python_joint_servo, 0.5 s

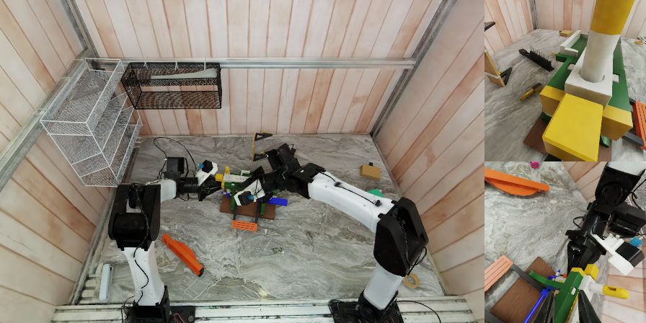R joints 39 103 83 -25 -32 -84, 326 64 189, 14 79 -60, 65 38 66, 24. L joints -3 115 65 -1 69 46, 412 130 94, 18 -94 -28, -98 -20 6, 10. Camera -123 71 887, 63 -2 -78, -2 -100 0
right.servo_j([0.673, 1.796, 1.447, -0.429, -0.555, -1.462])
right.gripper.move(0.024)
left.servo_j([-0.046, 2.007, 1.127, -0.010, 1.209, 0.797])
left.gripper.move(0.010)

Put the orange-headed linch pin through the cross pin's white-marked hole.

right.servo_j([0.673, 1.796, 1.447, -0.428, -0.555, -1.462])
left.servo_j([-0.044, 2.021, 1.141, -0.033, 1.215, 0.819])
left.gripper.move(0.000)
